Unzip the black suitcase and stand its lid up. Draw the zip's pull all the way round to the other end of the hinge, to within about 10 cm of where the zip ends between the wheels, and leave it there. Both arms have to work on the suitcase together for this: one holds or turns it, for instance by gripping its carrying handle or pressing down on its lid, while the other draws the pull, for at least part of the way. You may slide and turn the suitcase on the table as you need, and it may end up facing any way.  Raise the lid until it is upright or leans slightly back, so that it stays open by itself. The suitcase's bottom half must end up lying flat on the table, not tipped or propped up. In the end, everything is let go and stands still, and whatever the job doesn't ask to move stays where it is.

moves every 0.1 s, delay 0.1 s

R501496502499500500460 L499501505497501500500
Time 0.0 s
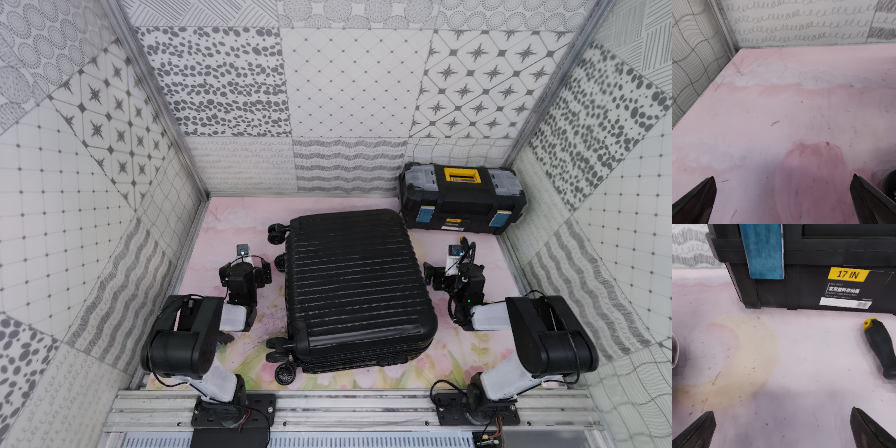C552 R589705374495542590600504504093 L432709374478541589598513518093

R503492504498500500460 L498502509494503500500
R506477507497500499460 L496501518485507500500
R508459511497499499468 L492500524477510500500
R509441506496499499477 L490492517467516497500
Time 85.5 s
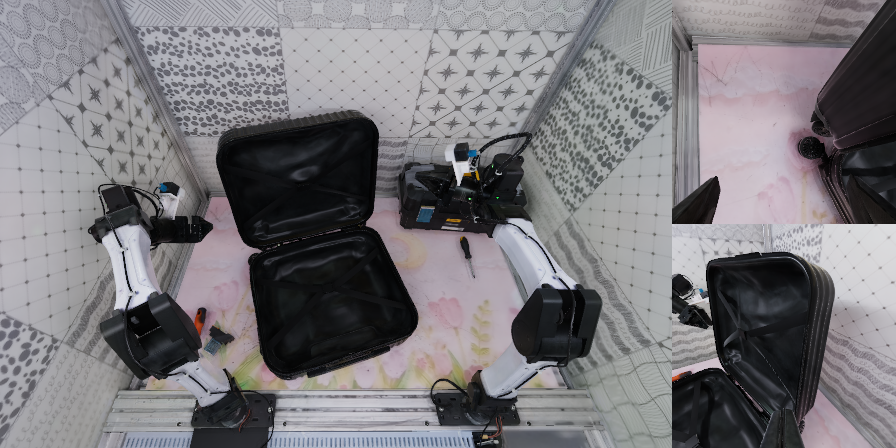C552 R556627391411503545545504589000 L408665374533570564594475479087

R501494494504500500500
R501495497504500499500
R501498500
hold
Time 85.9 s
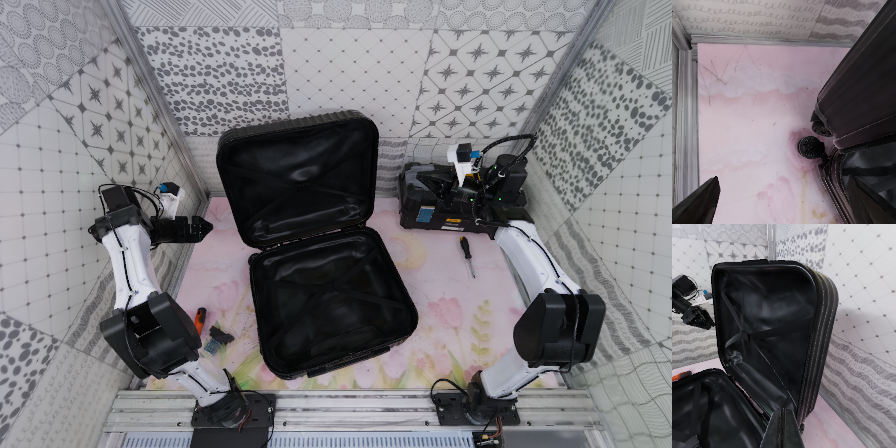C552 R556625389410501545545500590000 L408665374533570564594475479087

hold
hold
hold
hold
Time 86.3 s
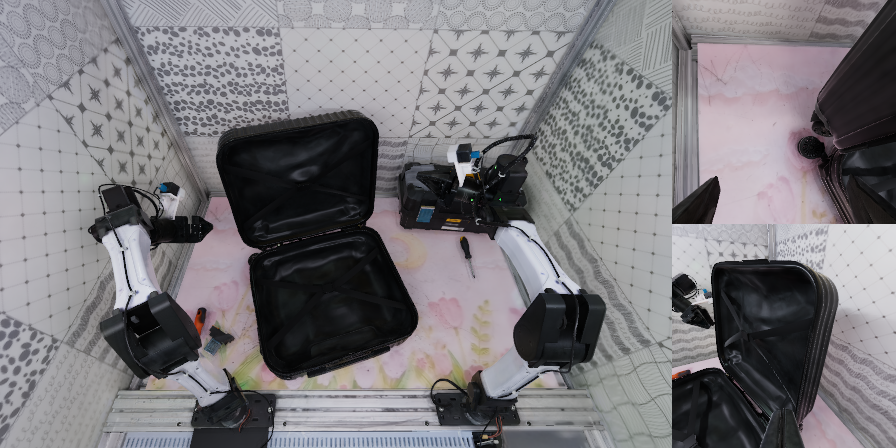C552 R556625389410501545545499590000 L408665374533570564594475479087

hold
hold
hold
hold
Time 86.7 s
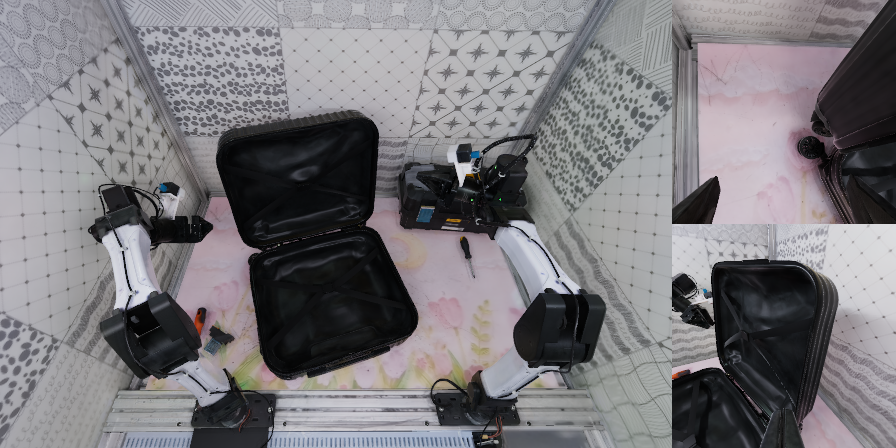C552 R556625389410501545545499590000 L408665374533570564594475479087

hold
hold
hold
hold
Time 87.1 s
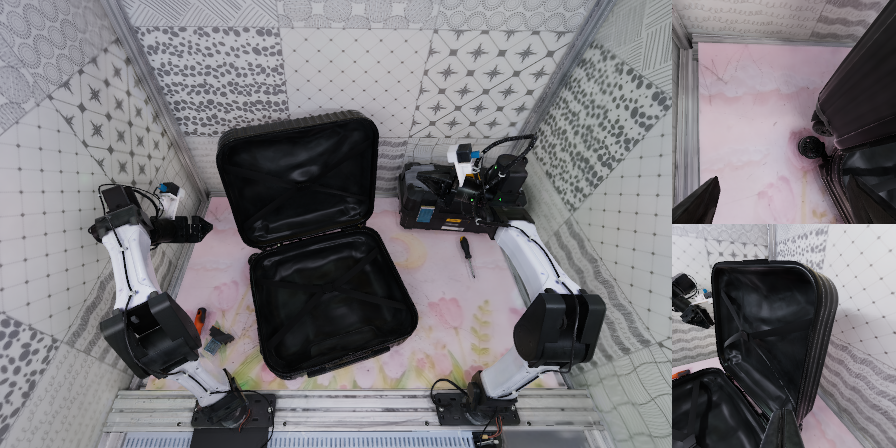C552 R556625389410501545545499590000 L408665374533570563595475479087

done
